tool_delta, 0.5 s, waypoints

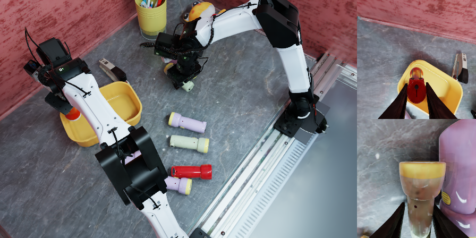R 14 848 654, -8 99 12, 74 -2 67, 45. L -316 687 471, -44 84 32, 48 -8 87, 31. Camera 862, 0 86 51, 100 0 0

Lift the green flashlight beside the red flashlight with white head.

R503500499501501501495 L499500500500501500469
